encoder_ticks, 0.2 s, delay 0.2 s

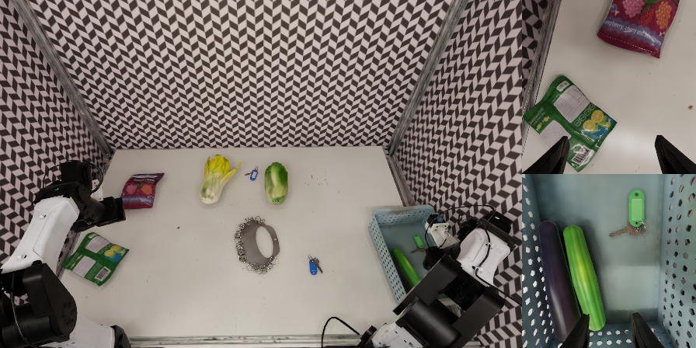R joints -51 87 64 -57 -11 -53, 212 -513 99, 23 -1 -97, 6 -100 3, 37. L joints 14 87 73 -54 -1 -3, 339 398 143, 34 11 -93, 31 -95 0, 82. Camera -109 -48 883, 64 0 -77, -1 -100 -1
1472,3043,2778,1396,1926,1442,37,2211,3043,2879,1437,2037,2012,82

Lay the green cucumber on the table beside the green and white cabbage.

1452,3040,2751,1372,1901,1415,38,2211,3043,2879,1437,2037,2012,82
